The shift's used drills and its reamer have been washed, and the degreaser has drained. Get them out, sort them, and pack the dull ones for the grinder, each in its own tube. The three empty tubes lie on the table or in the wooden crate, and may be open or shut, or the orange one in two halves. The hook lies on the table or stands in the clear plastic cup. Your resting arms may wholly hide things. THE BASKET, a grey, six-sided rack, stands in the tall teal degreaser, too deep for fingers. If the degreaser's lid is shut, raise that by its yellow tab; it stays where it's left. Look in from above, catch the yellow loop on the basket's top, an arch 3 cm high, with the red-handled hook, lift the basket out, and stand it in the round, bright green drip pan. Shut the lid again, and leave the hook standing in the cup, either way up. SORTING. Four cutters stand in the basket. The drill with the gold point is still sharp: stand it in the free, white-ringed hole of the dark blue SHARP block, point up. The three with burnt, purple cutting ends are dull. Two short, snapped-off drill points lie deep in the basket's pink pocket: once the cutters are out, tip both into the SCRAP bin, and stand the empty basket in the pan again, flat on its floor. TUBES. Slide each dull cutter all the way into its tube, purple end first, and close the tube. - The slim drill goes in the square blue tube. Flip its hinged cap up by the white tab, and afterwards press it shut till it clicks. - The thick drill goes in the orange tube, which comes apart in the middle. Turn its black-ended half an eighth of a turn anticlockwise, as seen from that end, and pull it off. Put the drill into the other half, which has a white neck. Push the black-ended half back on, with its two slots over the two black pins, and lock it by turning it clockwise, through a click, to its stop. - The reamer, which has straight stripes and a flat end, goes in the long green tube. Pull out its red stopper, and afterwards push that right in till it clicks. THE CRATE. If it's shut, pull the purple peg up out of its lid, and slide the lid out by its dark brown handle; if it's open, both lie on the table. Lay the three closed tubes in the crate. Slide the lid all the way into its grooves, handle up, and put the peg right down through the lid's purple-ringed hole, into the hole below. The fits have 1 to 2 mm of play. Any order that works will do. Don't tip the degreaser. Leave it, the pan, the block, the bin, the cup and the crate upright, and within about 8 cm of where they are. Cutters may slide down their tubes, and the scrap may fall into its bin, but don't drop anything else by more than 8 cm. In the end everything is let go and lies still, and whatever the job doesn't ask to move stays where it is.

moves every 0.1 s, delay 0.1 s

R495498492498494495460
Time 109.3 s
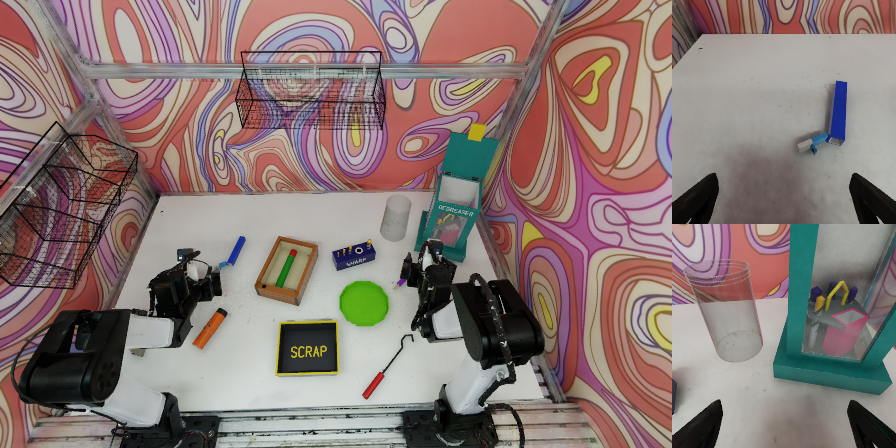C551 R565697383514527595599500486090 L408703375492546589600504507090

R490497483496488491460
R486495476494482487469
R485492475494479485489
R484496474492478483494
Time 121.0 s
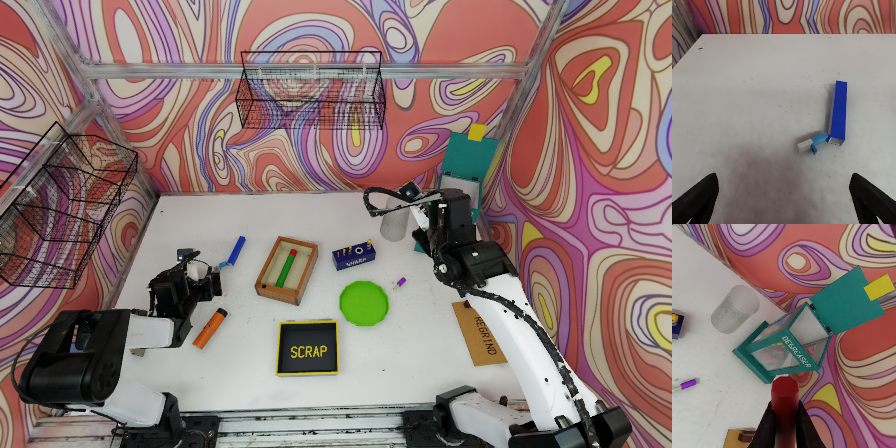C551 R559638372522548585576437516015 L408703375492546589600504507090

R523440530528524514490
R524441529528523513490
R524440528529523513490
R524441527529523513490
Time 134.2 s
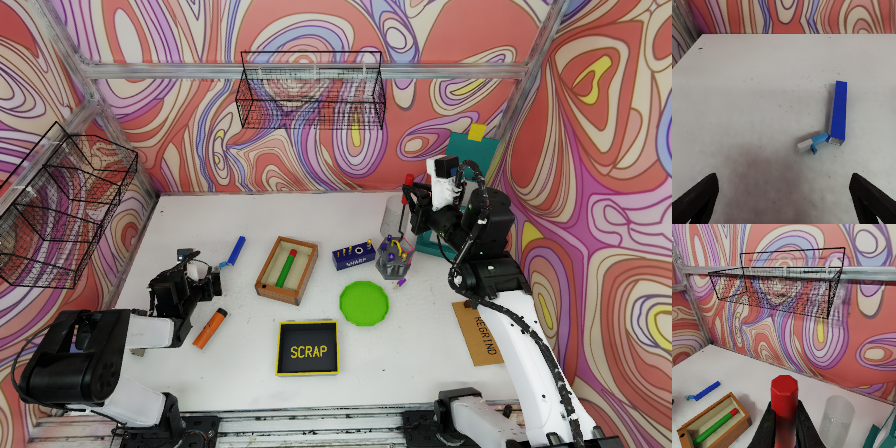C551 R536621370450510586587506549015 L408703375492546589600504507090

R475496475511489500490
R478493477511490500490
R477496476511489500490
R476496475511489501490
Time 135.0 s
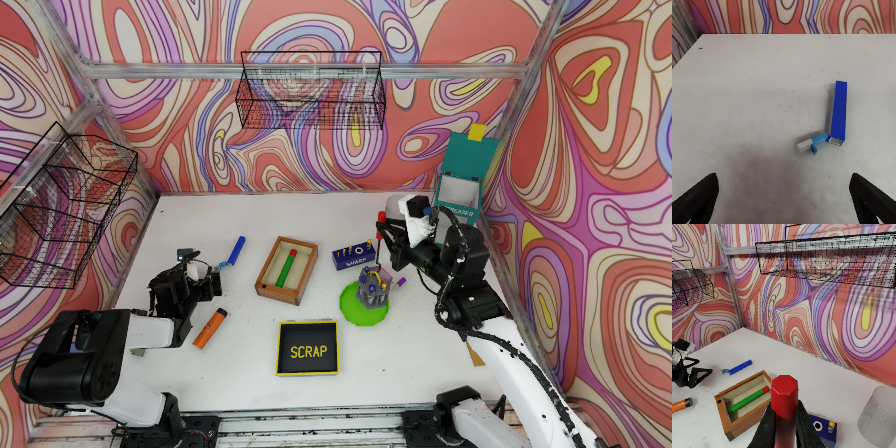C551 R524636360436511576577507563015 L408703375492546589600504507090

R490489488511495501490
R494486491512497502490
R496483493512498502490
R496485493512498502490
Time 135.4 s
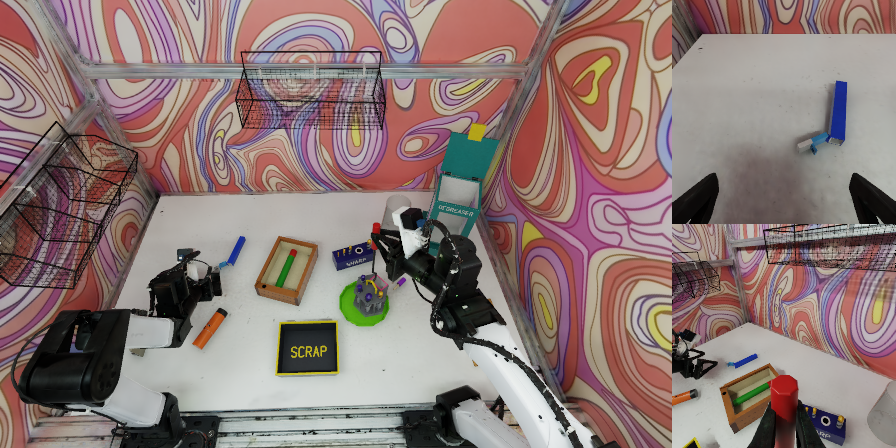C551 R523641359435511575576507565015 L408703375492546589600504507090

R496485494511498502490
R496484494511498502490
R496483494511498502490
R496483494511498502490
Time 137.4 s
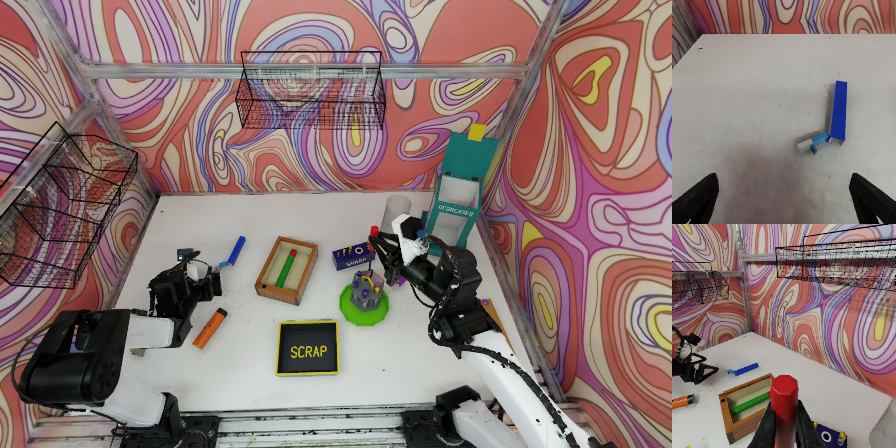C551 R521639357432502574574501568015 L408703375492546589600504507090

R500504500
R500503500
R500503500
R500503500
R498510499
R495516498
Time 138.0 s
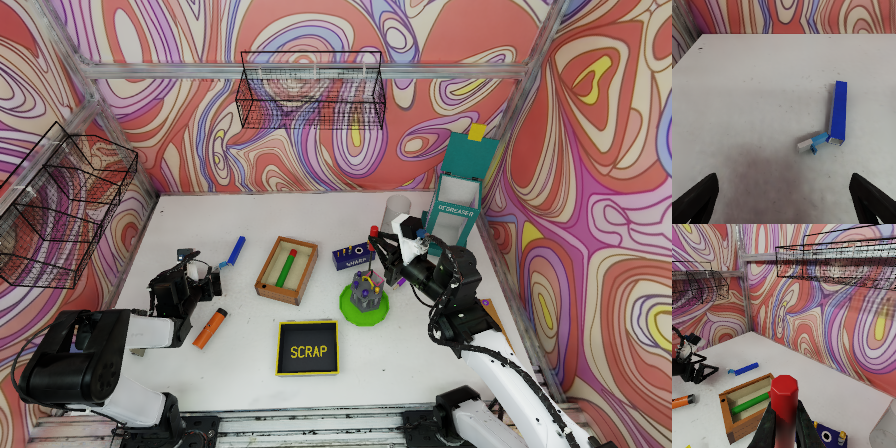C551 R521640357432502573573501568015 L408703375492546589600504507090

R496523499
R497528500
R500526501
R501520501
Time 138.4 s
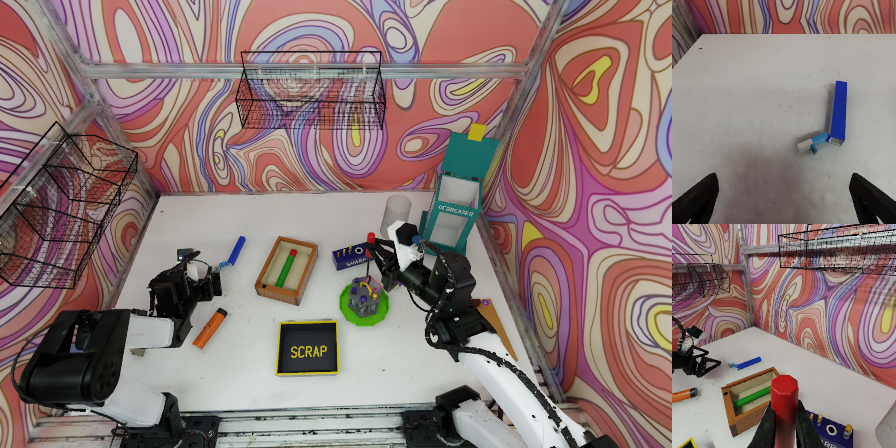C551 R520647357431505573573502568015 L408703375492546589600504507090

R501513500503502501490
R501511500
R500513500
R500517500
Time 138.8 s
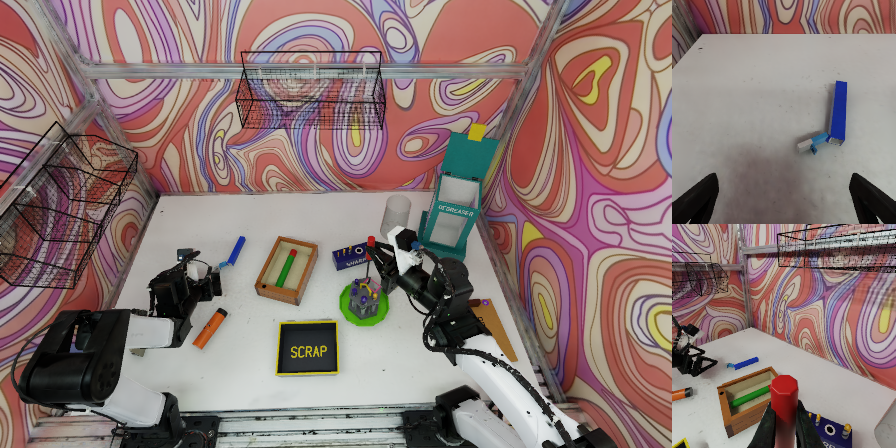C551 R520648357432501573573500568015 L408703375492546589600504507090

R500520500
R500523500
R500523500496501499490
R499522499496500499490
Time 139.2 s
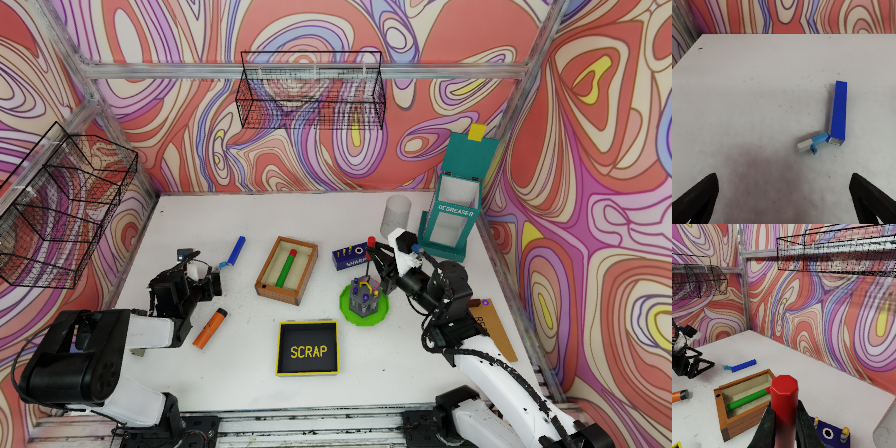C551 R520649357433499574574499567015 L408703375492546589600504507090

R499521499495500499490
R499521499495500499490
R500520499495500499490
R500520499495501499490
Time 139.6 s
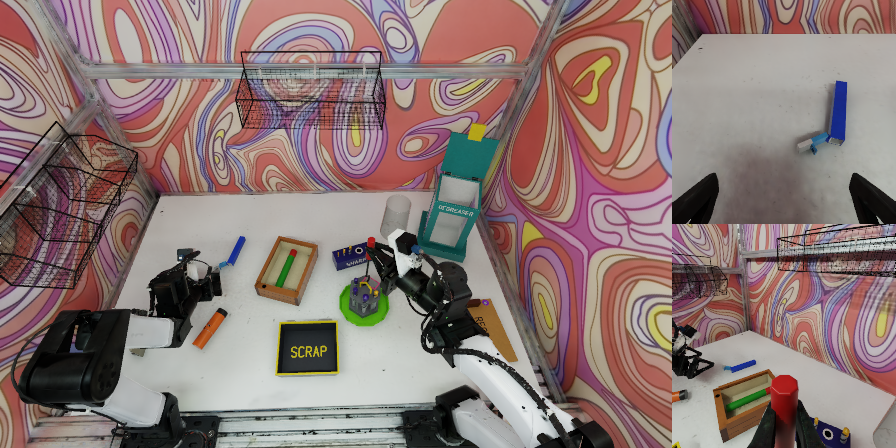C551 R520649357433499574574499567015 L408703375492546589600504507090

R500518499495500499490
R500513500496500499490
R500507501
R500504501
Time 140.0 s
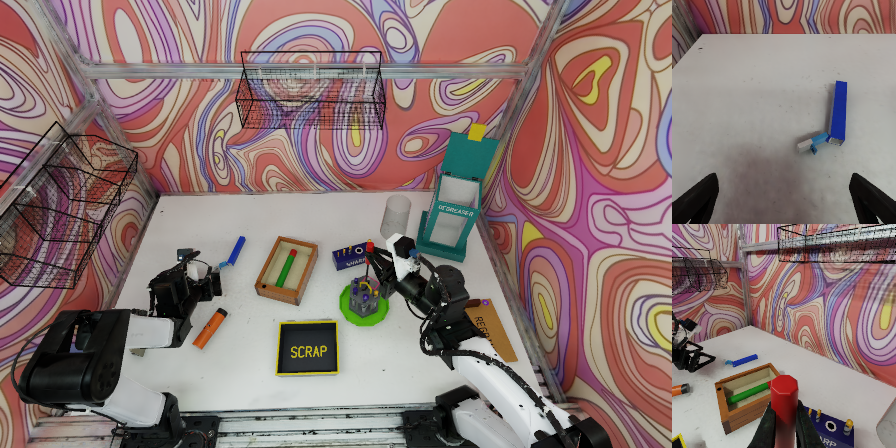C551 R520653357432501574574500568015 L408703375492546589600504507090

R500503500
R501503500
R501503500
R500502500
hold
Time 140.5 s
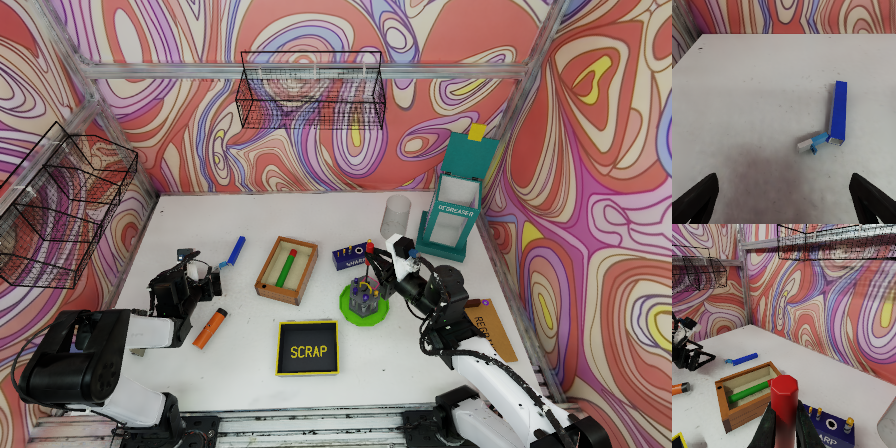C551 R520654357432502574574500568015 L408703375492546589600504507090

hold
R504500506
R507498511
R507498512
R508495512
R507495511
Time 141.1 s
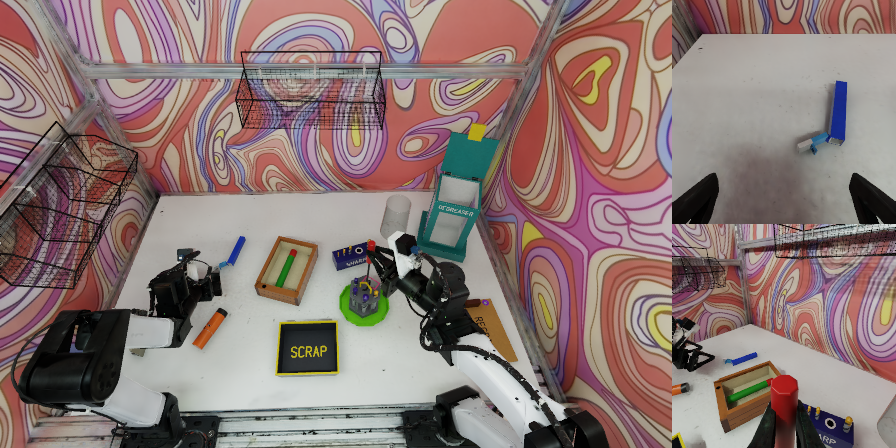C551 R521654359432502573573502568015 L408703375492546589600504507090

R507496511
R507496511
R508496510502500498490
R508496510503500498490
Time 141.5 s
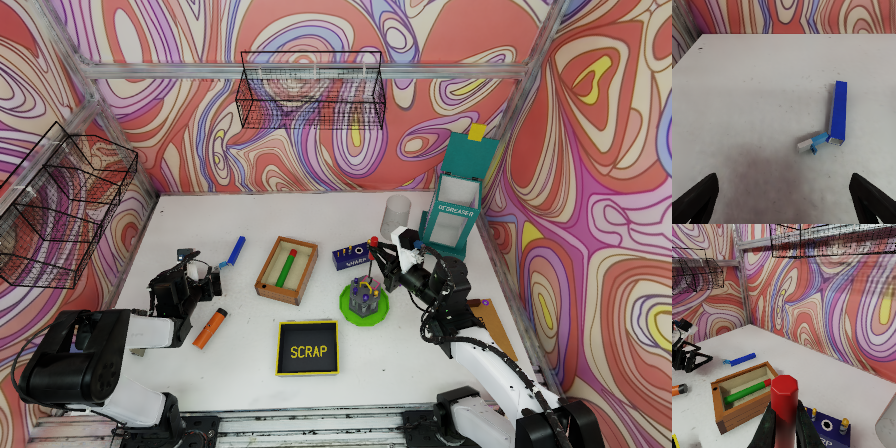C551 R523654362431503573573503568015 L408703375492546589600504507090

R507496509503500498490
R504496507503500498490
R503494505503500498490
R501491502504500499490
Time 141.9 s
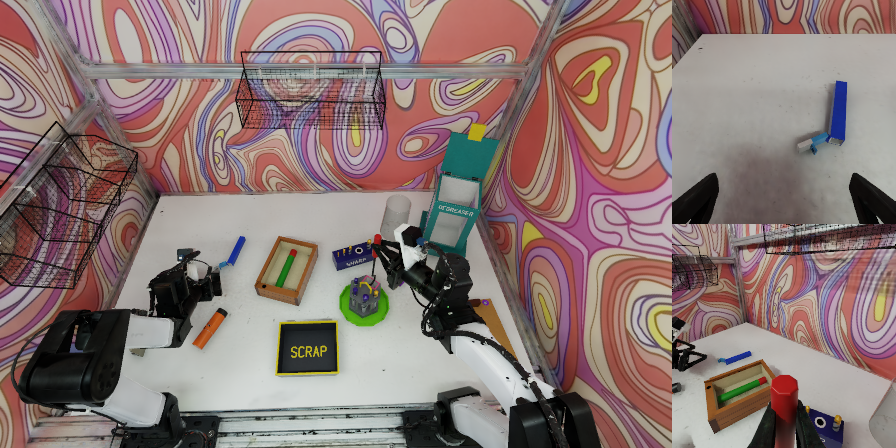C551 R525655364432504574574503568015 L408703375492546589600504507090

R500490502504500499490
R501491502504500499490
R501491502503500499490
R500491502503500499490
R500492502
R500496501
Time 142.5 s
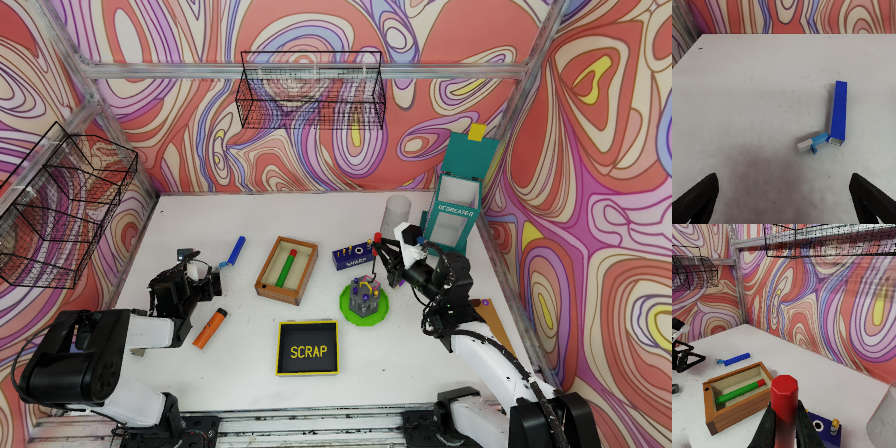C551 R525653364432502574574501568015 L408703375492546589600504507090

hold
hold
hold
hold
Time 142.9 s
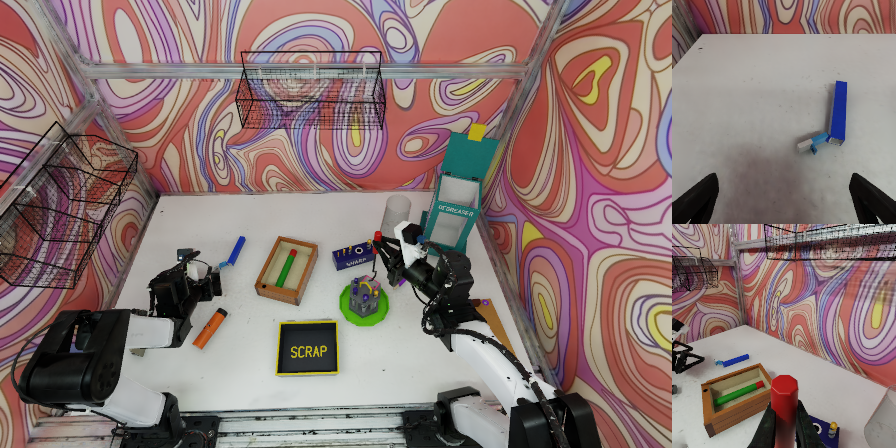C551 R525653364432502574574500568015 L408703375492546589600504507090

hold
hold
R501477501
R501453501
R504440507501503500490
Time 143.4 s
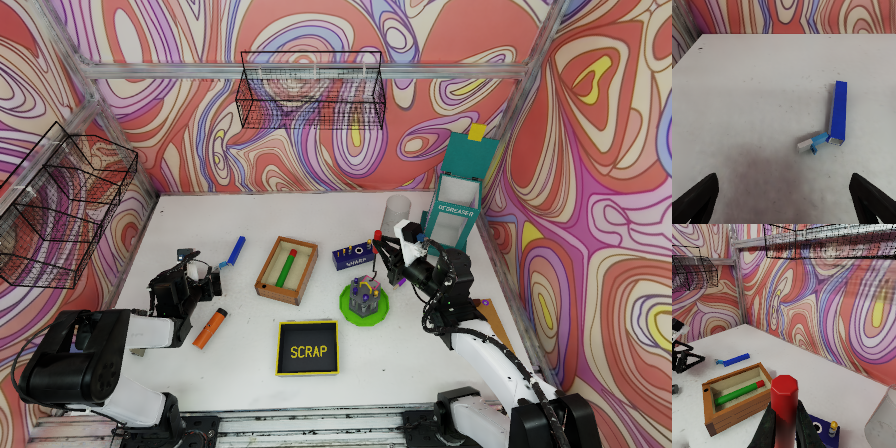C551 R525648365432503574574501568015 L408703375492546589600504507090

R507443510500505500490
R512475523496511500490
R517502536492517500490
R518516539492519500490
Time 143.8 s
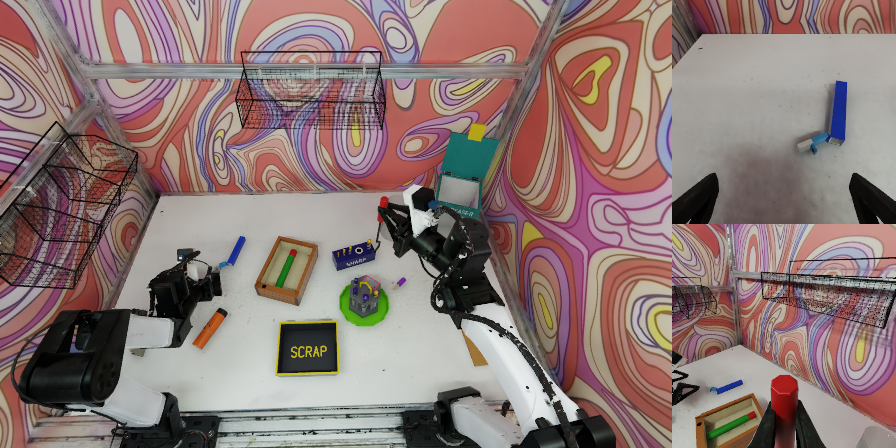C551 R527629370437497577577498563015 L408703375492546589600504507090

R520514542494521500490
R522501541498522500490
R520493538501521501490
R521492539502521501490
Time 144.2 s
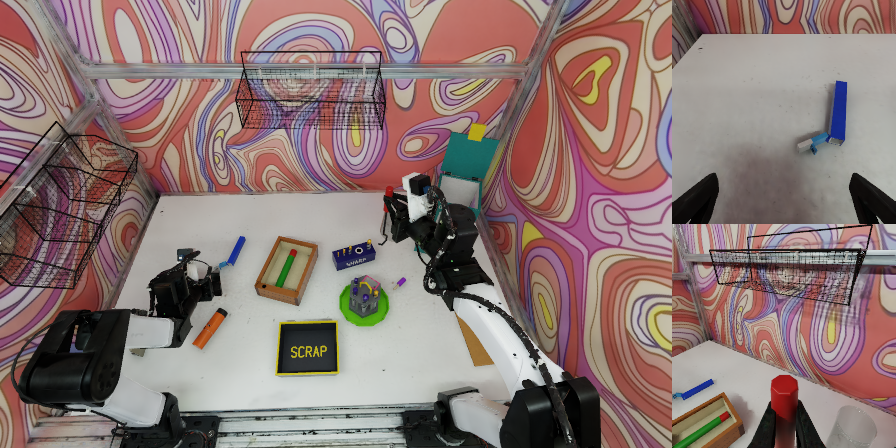C551 R533634384453505588588500547015 L408703375492546589600504507090

R522493540502522501490
R519492537503520502490
R519490537504521502490
R519488538504522502490
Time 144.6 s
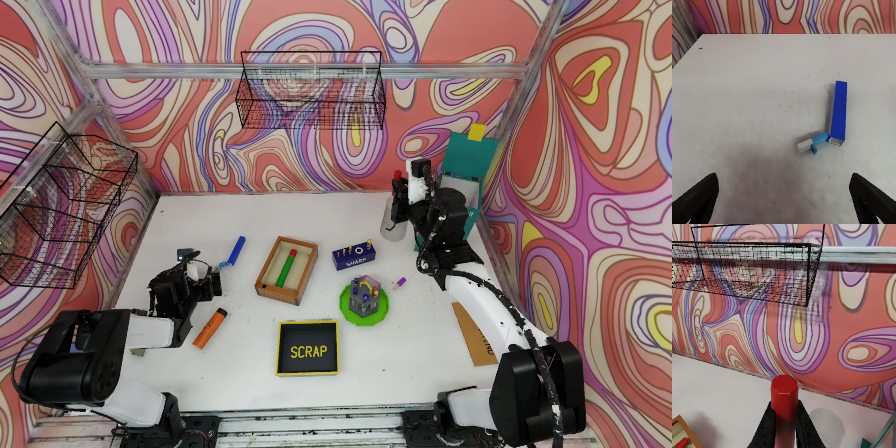C551 R539634396471506596596499529015 L408703375492546589600504507090

R517487535504520502490
R518488536504521503490
R518490534503521503490
R517491533503520503490
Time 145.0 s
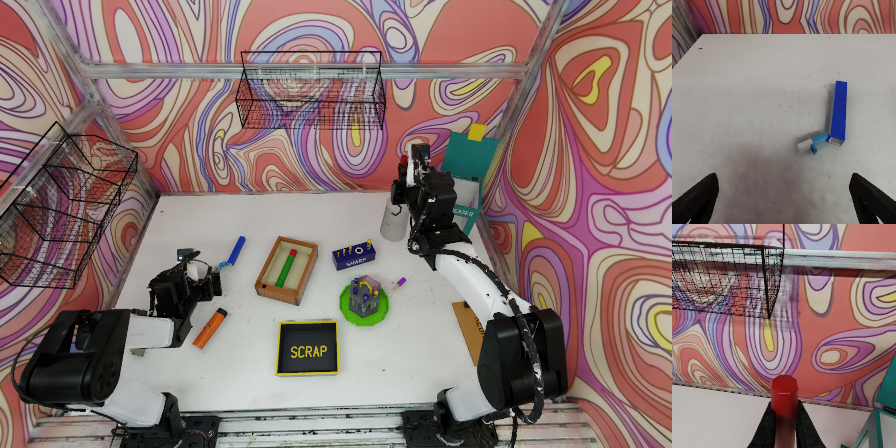C551 R544632408490505599599498510015 L408703375492546589600504507090

R512493522503515503490
R510496517503513502490
R508496515502511502490
R506495516503510503490
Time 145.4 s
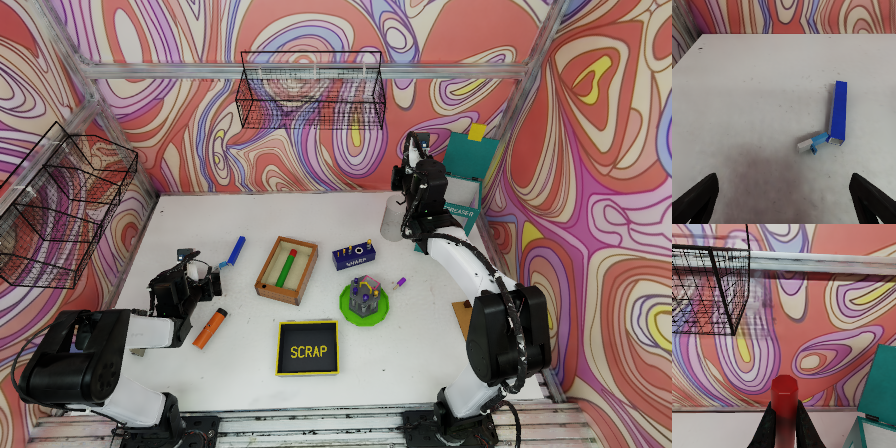C551 R548631416503504600600498497015 L408703375492546589600504507090

R505496514502509502490
R503498511502508502490
R502499509501507502490
R501500508501506502490
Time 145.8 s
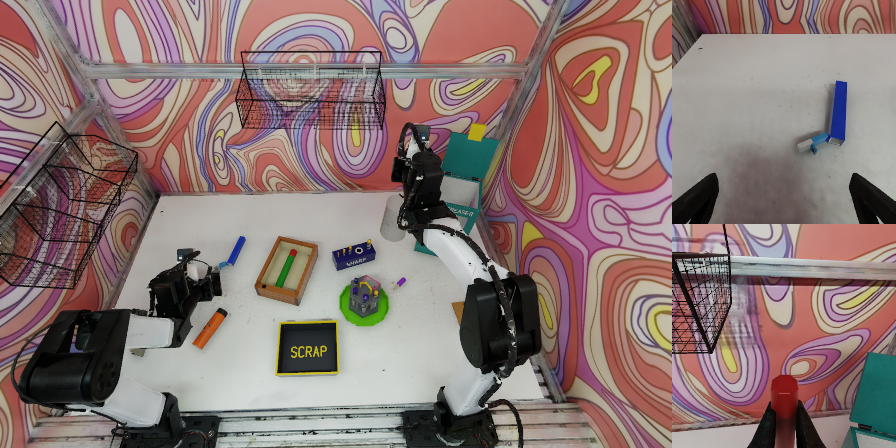C551 R550630420511502599599498489015 L408703375492546589600504507090

R500501508501505502490
R500502509500505502490
R499503507500504502490
R498504504500503502490
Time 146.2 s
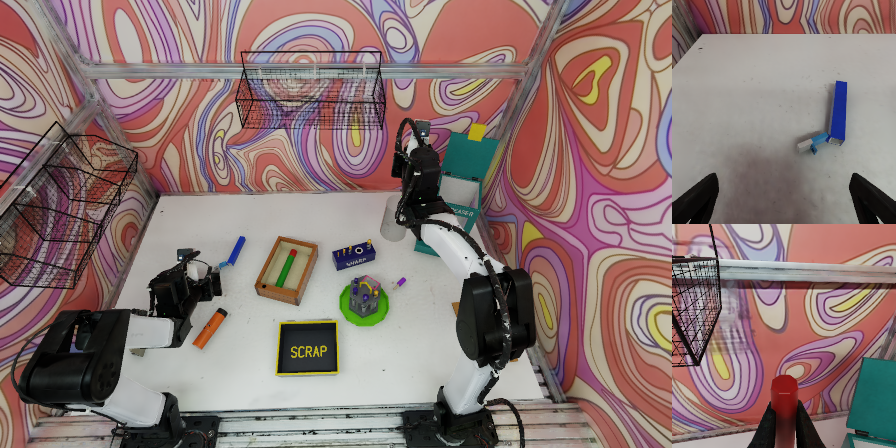C551 R552629423515502599599499485015 L408703375492546589600504507090

R497504501
R496504501
R496504501
R495504501
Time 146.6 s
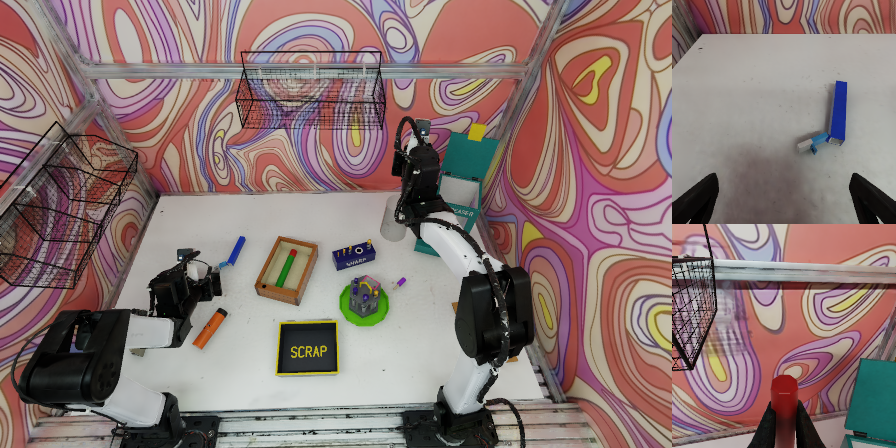C551 R552629423516502599599499484015 L408703375492546589600504507090

R496503501
R497502501
hold
hold
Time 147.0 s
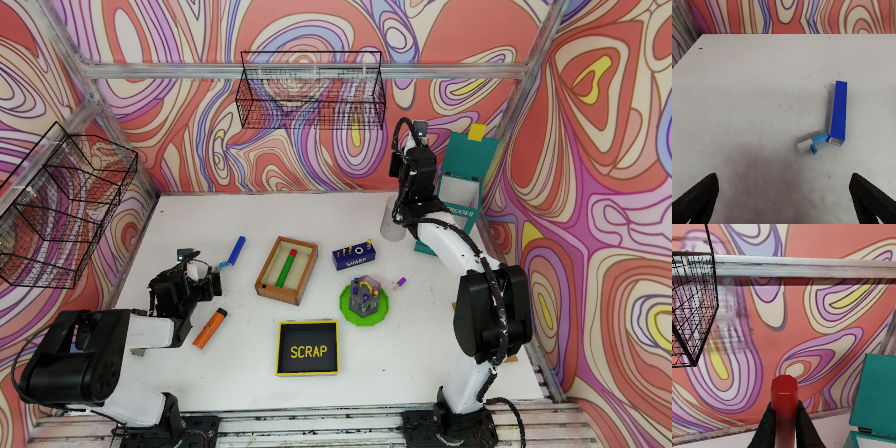C551 R551631423517503599599500483015 L408703375492546589600504507090

R500498500
R500498500
R500498500
R499498500
R500498500
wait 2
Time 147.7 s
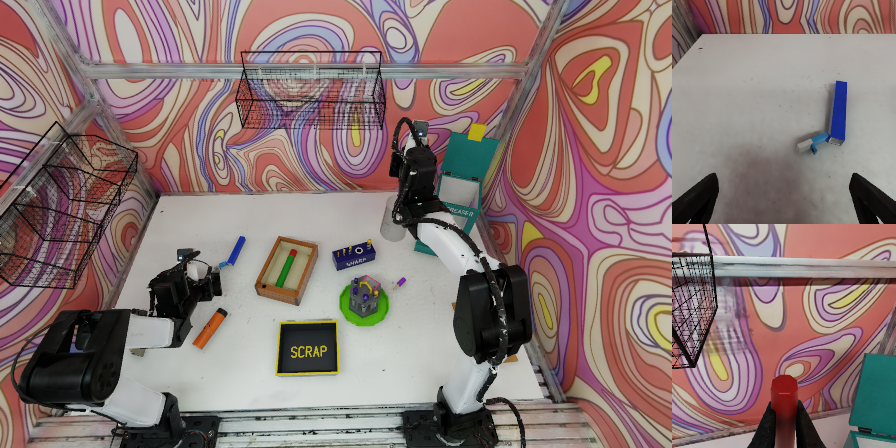C551 R551630423517502598599500483015 L408703375492546589600504507090

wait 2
R499515499
R499530499500499501490
R498546498
R498544499
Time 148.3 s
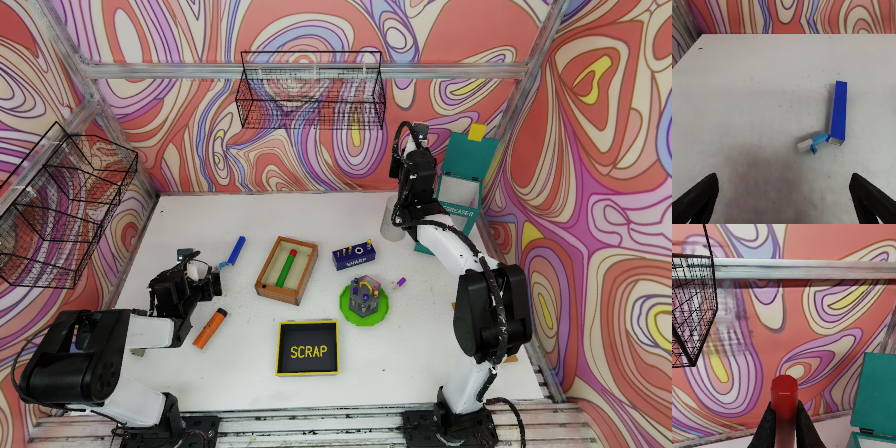C551 R551635423517501599599501483015 L408703375492546589600504507090

R498542500
R499538499
R499543498
R499538499
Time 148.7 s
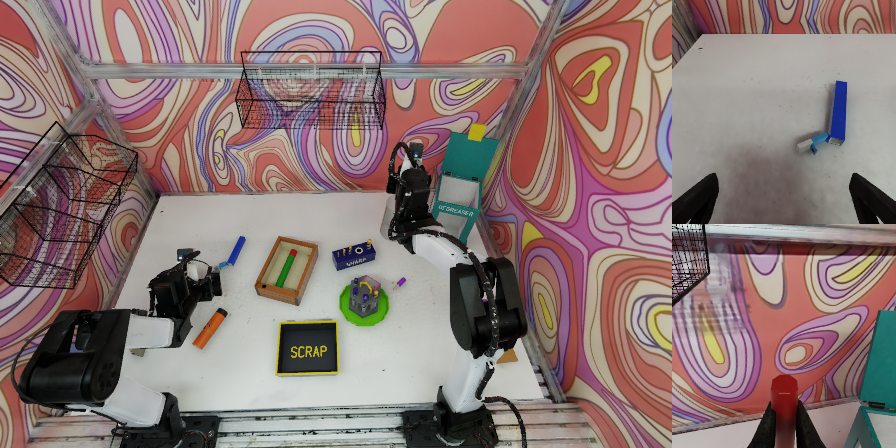C551 R551648423517502598599501483015 L408703375492546589600504507090

R499539499
R499535498
R500535497
R499535497
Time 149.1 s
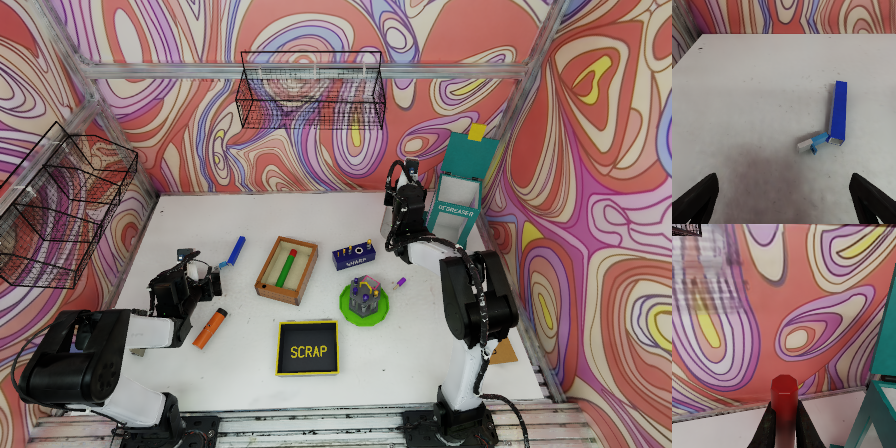C551 R551661423517502598599501483015 L408703375492546589600504507090

R500526497
R500521497
R500518497
R500519497
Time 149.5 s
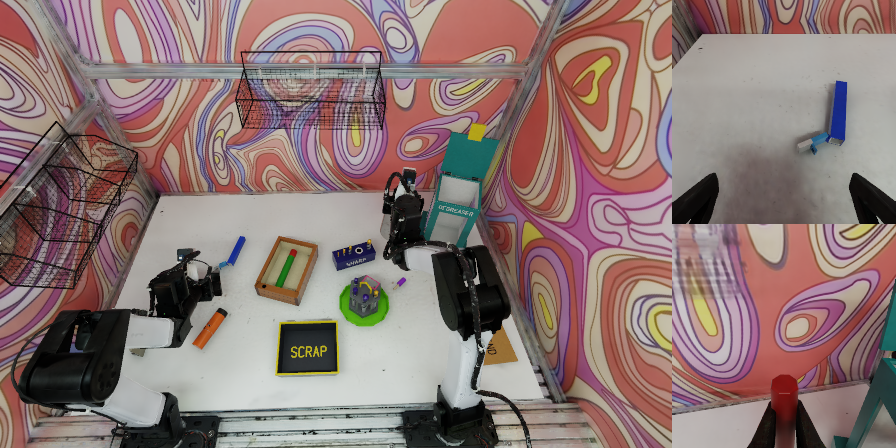C551 R551665423517501599599501483015 L408703375492546589600504507090

R500521496
R500521496
R500520496
R500520496
